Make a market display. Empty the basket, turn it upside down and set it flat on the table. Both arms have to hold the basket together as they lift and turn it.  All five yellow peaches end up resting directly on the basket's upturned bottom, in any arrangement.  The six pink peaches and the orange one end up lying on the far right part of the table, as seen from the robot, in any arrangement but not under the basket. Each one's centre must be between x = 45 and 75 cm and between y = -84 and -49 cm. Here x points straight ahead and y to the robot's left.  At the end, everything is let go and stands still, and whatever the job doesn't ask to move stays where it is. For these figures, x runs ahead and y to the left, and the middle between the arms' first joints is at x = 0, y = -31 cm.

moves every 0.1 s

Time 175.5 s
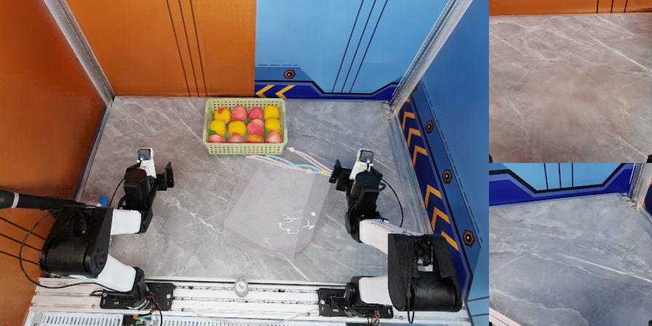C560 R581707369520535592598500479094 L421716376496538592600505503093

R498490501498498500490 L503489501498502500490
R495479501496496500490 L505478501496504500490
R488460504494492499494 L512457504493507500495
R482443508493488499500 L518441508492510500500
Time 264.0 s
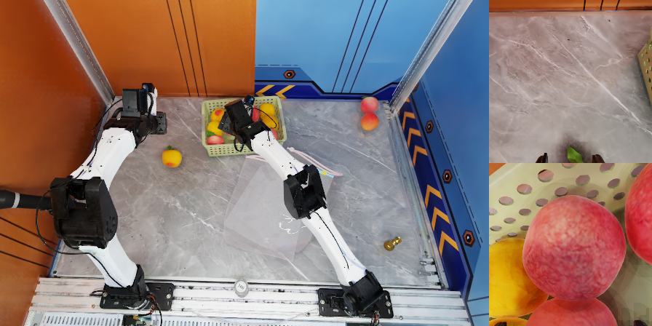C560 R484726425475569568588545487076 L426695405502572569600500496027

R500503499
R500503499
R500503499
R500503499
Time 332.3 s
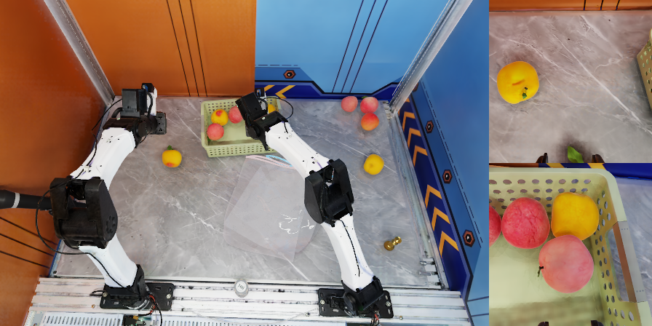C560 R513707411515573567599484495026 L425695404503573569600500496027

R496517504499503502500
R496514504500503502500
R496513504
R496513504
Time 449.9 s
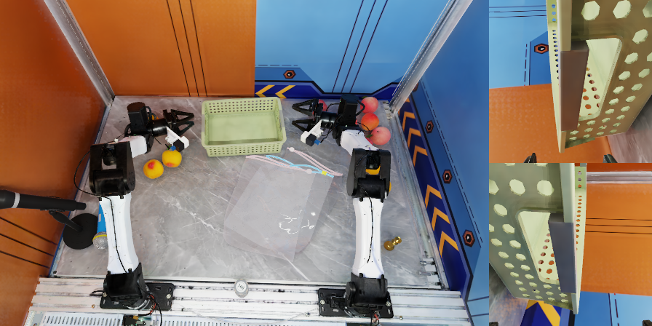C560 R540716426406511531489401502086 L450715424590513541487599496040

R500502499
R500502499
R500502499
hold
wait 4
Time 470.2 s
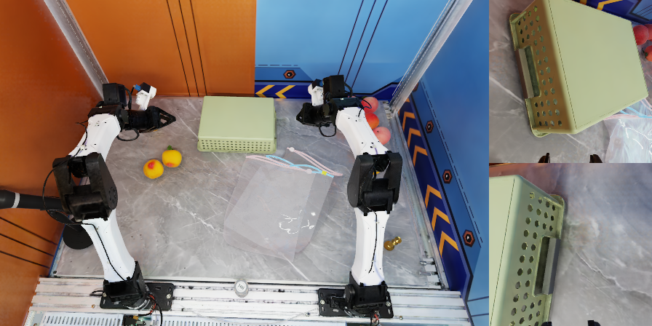C560 R545708416462579549592537511022 L437698406569557544571434475024

R535462499516509486500 L475513460511500520500
R531461503515509489500 L478509471509500517500
R531458504516509489500 L478507472510500518500
R533458504517509488500 L477509470511501519500
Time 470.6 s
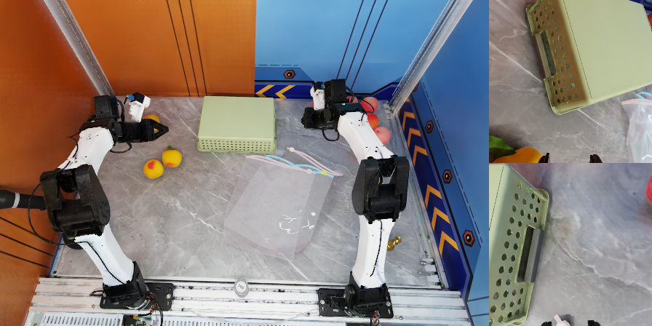C560 R549706412472580553596525513022 L431699396562561550578445470024

R535460499517509486500 L475515458509501521500
R531461503515509489500 L479511468507500517500
R531458504516509489500 L479510470508501518500
R532459502517509488500 L478514467509501519500
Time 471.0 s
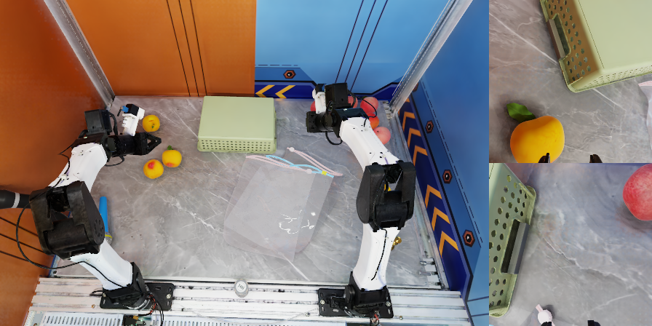C560 R552704408481580557598512515022 L426700386555563555584457466024

R535461496517510486500 L476520458508500520500
R531461501515510490500 L474525459509500522500
R526461509514509494500 L476527466510501523500
R523464513513509498500 L479529473510501522500
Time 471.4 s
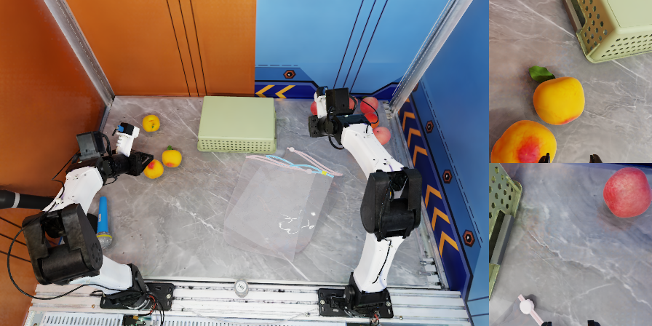C560 R555702405489578561599501516022 L420706375546565561589472463024

R521468511511509500500 L484523482507501518500
R520469510510509501500 L486521489506501516500
R520470509510509501500 L487520494506500515500
R516472508509508501500 L488523492504500514500
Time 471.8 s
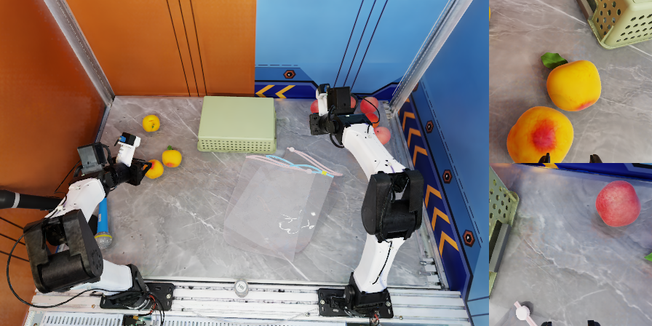C560 R557698406492575565599499514022 L417711372540564565590484460024

R514480506506507501500 L489523491503499513500
R510491504503505501500 L489519492503499512500
R505501502 L490518492502499511500
R500503500 L490517492502499510500
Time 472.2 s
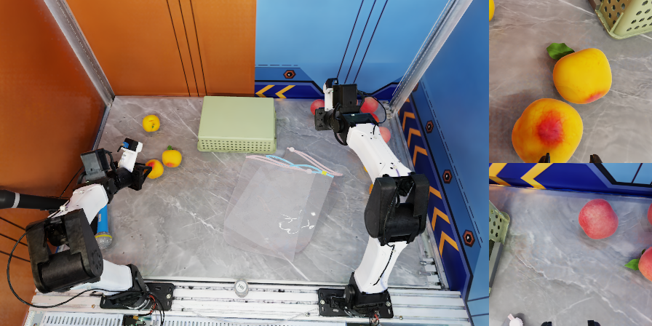C560 R560694407495572570600499508022 L416714372537564567591490460024

R499503500 L490517492501499510500
R499503500 L491519491501499509500
R499503500 L492517491500499508500
R499503500 L493516491499499507500
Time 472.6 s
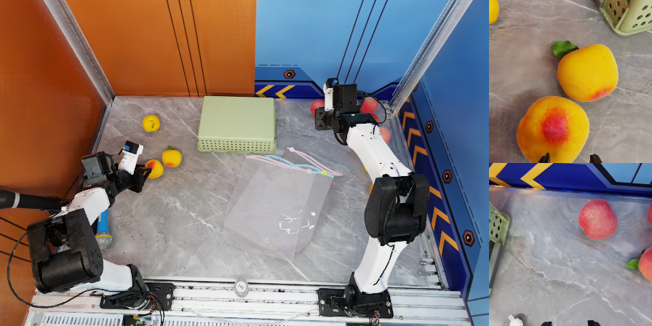C560 R560694407495572570600500508022 L416716372535563570591494460024

R499503499 L493514492498499507500
R499503500 L493514491498499506500
R499503500 L494515490497499506500
R499503500 L495515490496499505500
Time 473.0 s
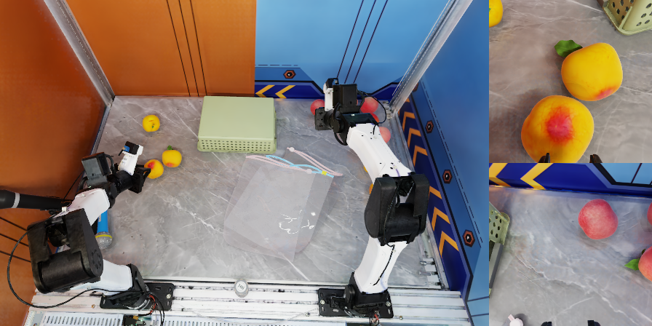C560 R560694407495572570600500508022 L415717371533563570591497460024

R499503500 L496512491497499504500
R499503500 L497507495498499503500
R499503500 L498504496
R499503500
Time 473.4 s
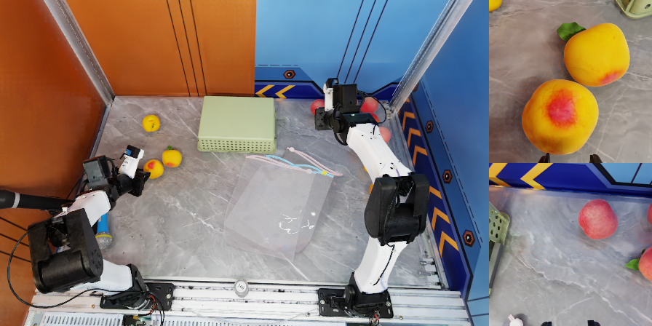C560 R560694407495572570600500508022 L414719370530566569592499461024

R499503500
R499503500
R499502500
R500502500
R500502500
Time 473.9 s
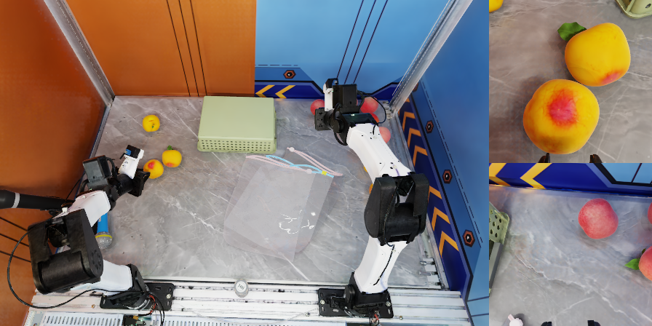C560 R560694407495572569600500508022 L414719370530566569592500461024

hold
hold
hold
hold
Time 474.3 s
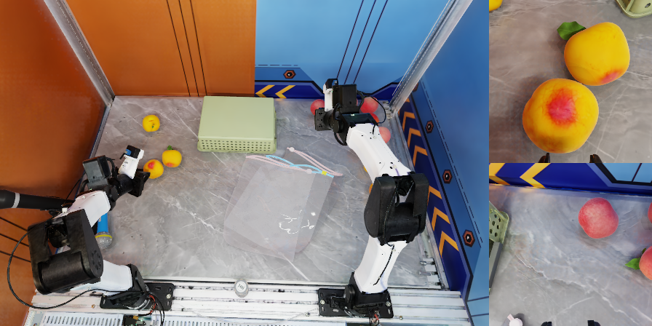C560 R560694407495572569600500508022 L414719370530566569592500461024

L501500500500500499540
L500500500500500499540
L500499500500501500540
L501499500500501500524
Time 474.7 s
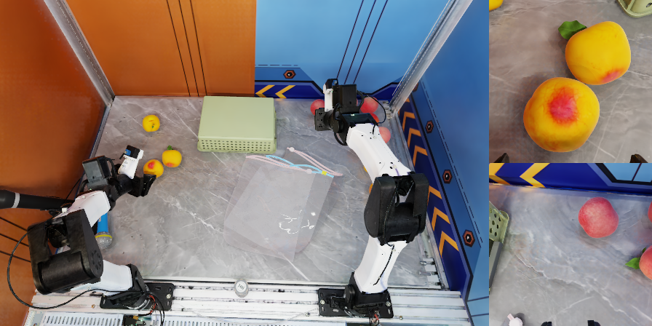C560 R560694407495572569600500508022 L413719369530566569592499461079

L501507508498500500515
L501514516496499501500
L501519522495498502500
L500519526496497503500
